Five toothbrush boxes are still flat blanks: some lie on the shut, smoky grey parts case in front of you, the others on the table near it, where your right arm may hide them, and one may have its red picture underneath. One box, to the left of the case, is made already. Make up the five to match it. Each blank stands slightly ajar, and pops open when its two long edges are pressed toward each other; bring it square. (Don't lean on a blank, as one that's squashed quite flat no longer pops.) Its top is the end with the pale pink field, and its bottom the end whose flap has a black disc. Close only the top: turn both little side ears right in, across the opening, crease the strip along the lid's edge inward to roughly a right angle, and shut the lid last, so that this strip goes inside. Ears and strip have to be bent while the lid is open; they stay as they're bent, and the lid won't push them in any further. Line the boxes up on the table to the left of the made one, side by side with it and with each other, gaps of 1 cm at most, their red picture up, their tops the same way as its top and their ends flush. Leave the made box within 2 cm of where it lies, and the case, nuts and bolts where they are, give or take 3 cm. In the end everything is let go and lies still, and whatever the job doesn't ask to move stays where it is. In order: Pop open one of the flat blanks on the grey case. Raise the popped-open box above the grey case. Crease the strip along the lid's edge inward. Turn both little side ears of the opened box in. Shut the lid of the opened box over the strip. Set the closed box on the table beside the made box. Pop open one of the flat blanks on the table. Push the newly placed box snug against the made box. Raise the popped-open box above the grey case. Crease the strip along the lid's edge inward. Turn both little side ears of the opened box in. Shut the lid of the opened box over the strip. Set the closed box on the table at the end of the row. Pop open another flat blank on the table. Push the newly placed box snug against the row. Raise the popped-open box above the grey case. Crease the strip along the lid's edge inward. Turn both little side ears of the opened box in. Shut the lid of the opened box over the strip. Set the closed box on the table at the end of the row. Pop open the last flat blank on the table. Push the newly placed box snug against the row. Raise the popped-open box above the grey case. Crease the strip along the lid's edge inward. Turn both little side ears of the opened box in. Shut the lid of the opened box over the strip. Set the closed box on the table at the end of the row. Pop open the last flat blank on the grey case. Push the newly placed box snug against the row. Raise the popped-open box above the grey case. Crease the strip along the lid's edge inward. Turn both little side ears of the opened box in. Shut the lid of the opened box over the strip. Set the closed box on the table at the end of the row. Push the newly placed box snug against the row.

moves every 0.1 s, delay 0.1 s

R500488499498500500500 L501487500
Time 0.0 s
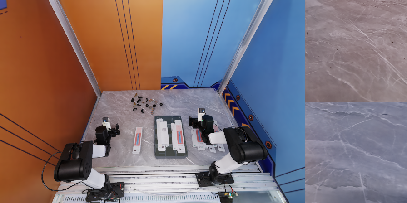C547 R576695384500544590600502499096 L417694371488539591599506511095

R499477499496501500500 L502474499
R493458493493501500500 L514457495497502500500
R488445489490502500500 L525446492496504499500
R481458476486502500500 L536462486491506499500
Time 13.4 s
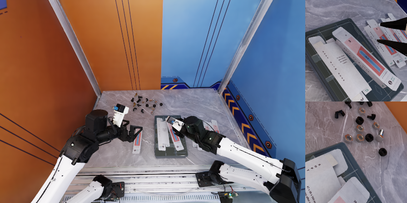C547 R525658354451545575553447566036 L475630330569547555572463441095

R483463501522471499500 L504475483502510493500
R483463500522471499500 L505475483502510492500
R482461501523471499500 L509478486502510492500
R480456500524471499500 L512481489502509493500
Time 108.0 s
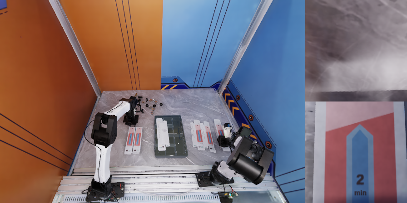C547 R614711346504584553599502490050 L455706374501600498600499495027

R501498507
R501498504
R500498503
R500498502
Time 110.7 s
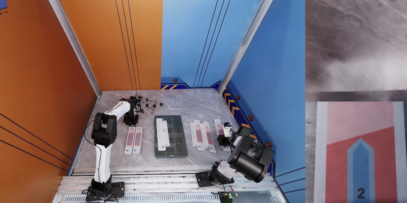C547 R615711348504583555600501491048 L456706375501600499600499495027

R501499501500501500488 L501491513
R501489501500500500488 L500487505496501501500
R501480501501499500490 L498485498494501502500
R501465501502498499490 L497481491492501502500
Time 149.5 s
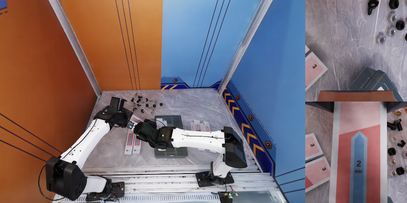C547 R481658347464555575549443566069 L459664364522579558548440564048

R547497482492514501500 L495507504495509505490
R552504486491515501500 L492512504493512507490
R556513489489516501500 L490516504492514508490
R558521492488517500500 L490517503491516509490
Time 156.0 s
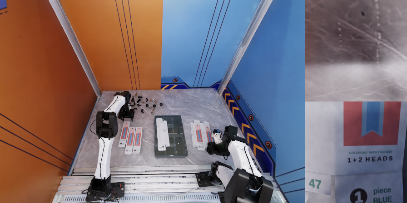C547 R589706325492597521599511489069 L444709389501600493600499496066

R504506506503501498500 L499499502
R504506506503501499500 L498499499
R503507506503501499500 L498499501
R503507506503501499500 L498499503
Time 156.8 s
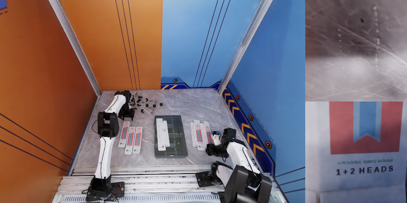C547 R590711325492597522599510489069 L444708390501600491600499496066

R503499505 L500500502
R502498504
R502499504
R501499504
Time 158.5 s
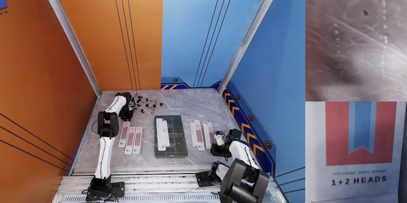C547 R595711325492597524598511486044 L444711387500599488600499495027

R513495506502497498500 L501486486505500499500
R508494506502497498500 L501486490506500499500
R504494506502497499500 L502485495507500499500
R503494505 L503485500507500499500
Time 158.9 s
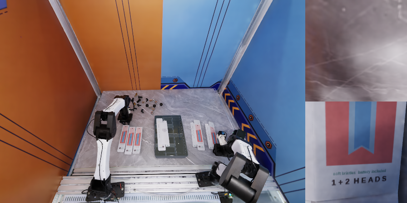C547 R598711325493597524599511488044 L443711379500599486600499495027

R503494505 L503484502506500499500
R502495505 L503484501506500499500
R502496504 L502484498505499499500
R500498502 L502484498505500499500
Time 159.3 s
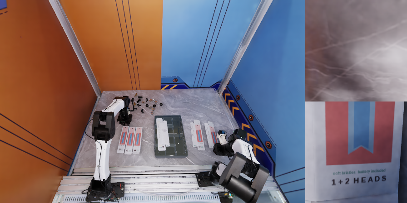C547 R599710326493597525599510489044 L442711377500599487600499495027

L502484499505500499500
L503484499505500499500
L503484500505500499500
L503484502505500499500
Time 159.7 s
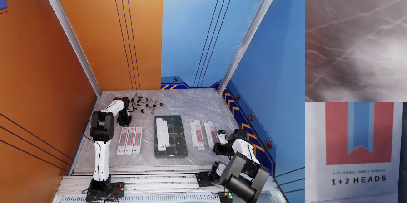C547 R599710327493596525599510489044 L442711375500599488600499495027

L503485504505500499500
L503485504505500499500
L503485504505499499500
L503485504505500499500
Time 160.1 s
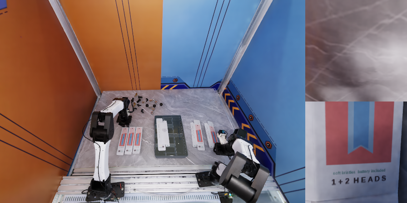C547 R599710327493597525599510489044 L442711375500599488600499495027

L503486505504500499500
L502492503
L501498502
hold
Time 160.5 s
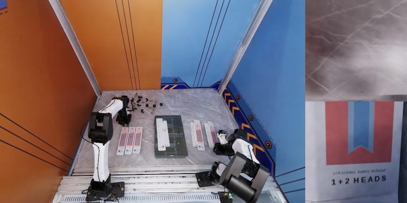C547 R599710326493597525599510489044 L442707376501600492600499495027

hold
R501500500500501500540 L501496506500499500495
R501500500500501500540 L501492512500499500495
R501492500501501499533 L501477509
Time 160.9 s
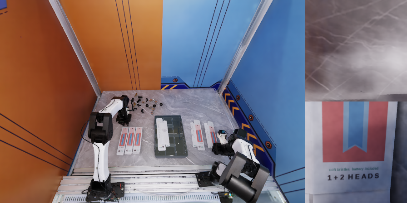C547 R599710326493597525599510489072 L442706377501600494600499495024

R500483500503500498512 L500471500
R499478506506501497506 L498481475497500501500
R498478511509501497500 L497490458498500501500
R496483512509501498500 L496494451501499501500
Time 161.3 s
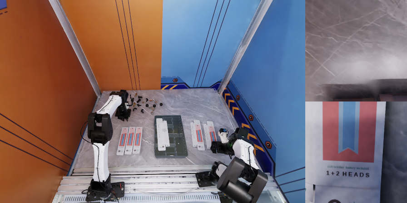C547 R600705328496595530599508489094 L443697377501600496600498495023

R494490518511501497500 L498492460508499500500
R494494526514502496500 L501495467512500500500
R495497531516502495500 L501500468512500500500
R497501530515504496500 L500503468512500500500
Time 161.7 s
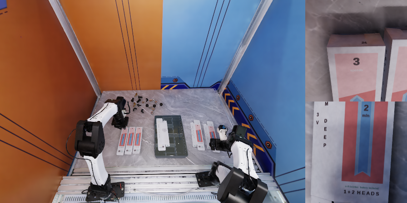C547 R597701333499592540600505492094 L441694360502600499600498495023

R500501528515505495500 L498503468513499500500
R503500528515505494500 L498503469513499500500
R506499520511505495500 L498502468513499501500
R508499514508505496500 L498502468513499501500
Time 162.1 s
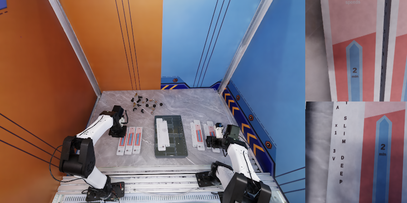C547 R595701341501586551600504492094 L441694345503600509600497494023

R509499508505504496500 L498503467512499501500
R507501505503503497500 L497502466511498501500
R505503502501502497500 L497503466511498501500
R505504501501502497500 L496503465510498501500
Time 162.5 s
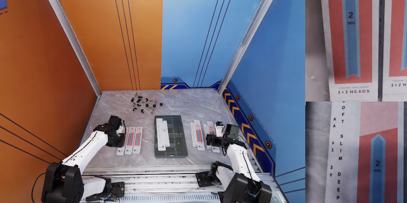C547 R596700343503584555599503490094 L441693332504598521600497493023

R504504501501502498500 L496506463509498501500
R503502500 L495508462509498501500
R502500501 L495510467506498502500
L494516478502497503500
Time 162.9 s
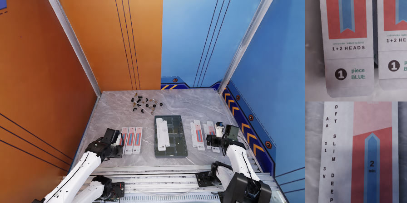C547 R597701343505583555599501488094 L441693320506594534600496492023

L494522489499496503500
L494529495497496503500
L496529500499497502500
L498519505
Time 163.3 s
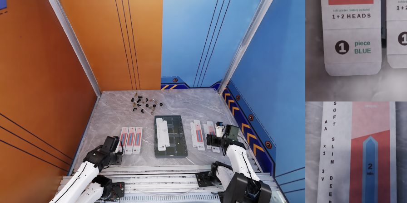C547 R597701343506583556599501488094 L439699314505594534600497493023

L499516507503499501500
L499514508503499501500
L499515506
L499514506
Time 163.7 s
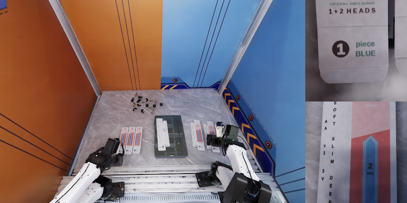C547 R597701343506583555599501488094 L439703314505594534600497493023

L499513506
L499513505
L498513505
L498512504
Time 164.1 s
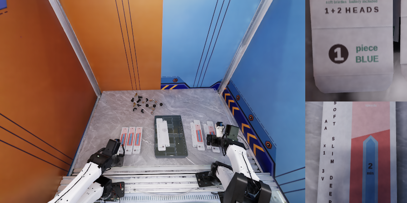C547 R597701343506583555599501488094 L439707315505594534600497493023

L498509504
L498506504
L498505504
L498505503
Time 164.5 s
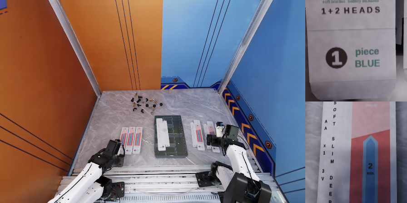C547 R597701343506583555599501488094 L440708315505594535600497493023

L498504502
L499502502
hold
hold
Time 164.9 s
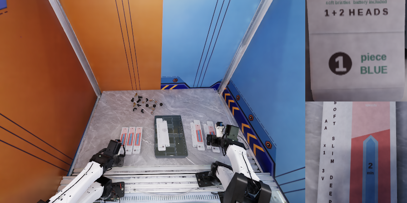C547 R597701343506583555599501488094 L439709315503594535600499494023

hold
hold
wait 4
R498506507 L500500502
R497511513500501500500 L500500505
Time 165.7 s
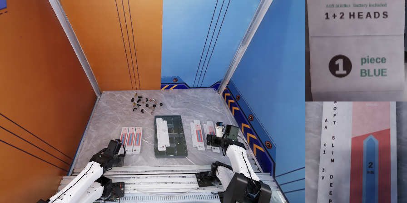C547 R597701343506583555599501488094 L439709316503594535600499494023

R498510513 L500500505
R502510513501503498500 L501498509
R506507513503504497500 L502496512
R506504512504504497500 L502495512
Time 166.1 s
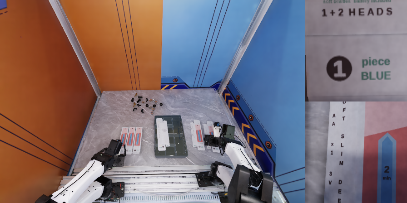C547 R595706345503585553599503489094 L439711316502595532600500494023

R506505509503504498500 L502493514503501499500
R506504508503503498500 L503492515503501499500
R506506507502502498500 L503491516503501498500
R505507505502502498500 L503491515504501498500
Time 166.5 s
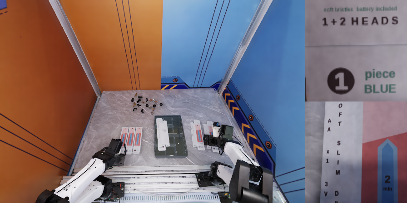C547 R595708346504584554599503488094 L439712317501595531600500495023

R505507505502502497500 L503491512504501498500
R505506505502502497500 L504491510504501498500
R505504506502502498500 L503491509503501498500
R504502505502502498500 L503492509503501498500
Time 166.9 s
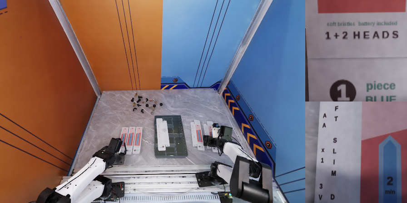C547 R595711347505584554599502488094 L439712318501595532600500495023

R503502502 L503492508503501498500
R503502501 L502495505
R503502500 L502497502
R503502500 L501498501
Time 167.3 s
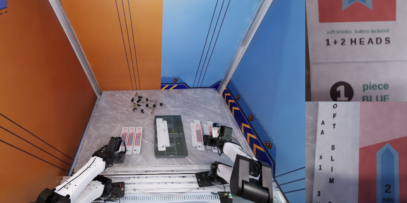C547 R596711348506583555599501488094 L439710320503594534600499494023

R502502500
R502501500
R501501499
R501501498
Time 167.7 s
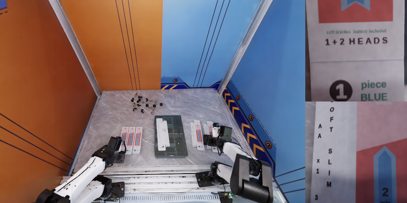C547 R596711348506583556599501487094 L440710320503594535600499494023

R500501498
R500501498
R500501498
R500501498
hold
R500501498
R500501499
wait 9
R500500498499500500460 L499498495
R499499497499500500460 L499495491
R499497493499500500473 L499485489
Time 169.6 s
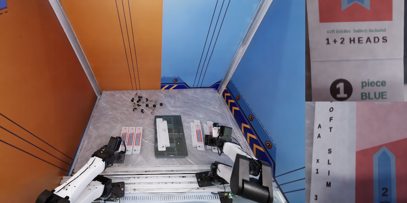C547 R596711348507583556599501487073 L439709320504593536600498494023

R499497490499500500480 L498477488
R499498488498500500484 L498467491497499501500
R501499488 L497463492496499502500
R500495495 L496463493495499502500
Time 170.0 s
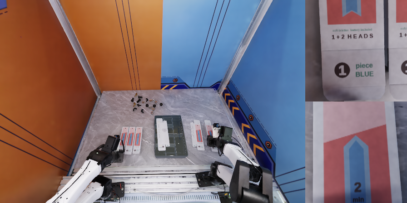C547 R596710346507584554599501486050 L440699320505592539600497494023

R500495500 L496464494494499503500
R501495505503499500500 L495475493494499503500
R501496507503499500500 L496477495494500503500
R501497508504499500500 L495481495494499503500
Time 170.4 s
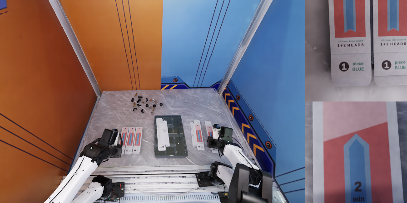C547 R595710344507585552599500486050 L441685321506592540600497494023

R501497509504499500500 L496480497495500502500
R501497509504499500500 L496482499496500502500
R501497509504499500500 L496486498496500502500
R501497510505499500500 L497491498495500502500
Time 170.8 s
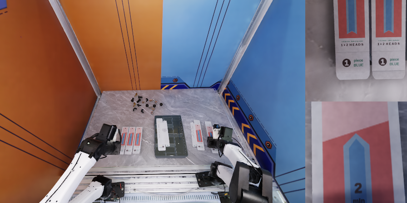C547 R596711344507585552599500486050 L440677322505592538600497494023

R501497510505499500500 L497494498496500502500
R501496510505499500500 L497495498496500501500
R501496511505499500500 L497495498497500501500
R501497510505499500500 L498495499
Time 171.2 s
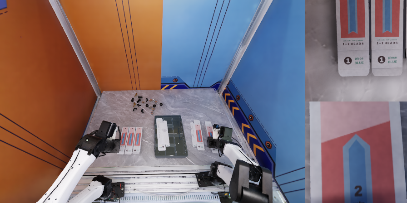C547 R596711344507586551599500486050 L440674322504593537600498494023

R501497510505499500500 L499495499
R500497508504499500500 L499497499
R499498505504499500500
R499498505503499500500 L498502498
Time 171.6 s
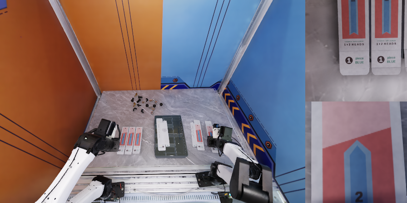C547 R596711345507585553599500486050 L440671323504593536600498494023

R500498504503499500500 L498503498
R499498504 L499503499
R500498503 L500503500
R499498503
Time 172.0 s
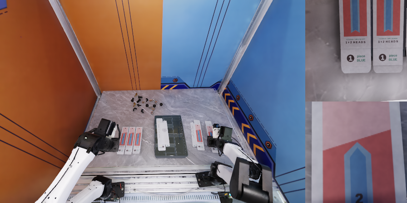C547 R596711346507584554599500486050 L440671322503594535600499494023

R499499502
R499499502
R500499502
hold
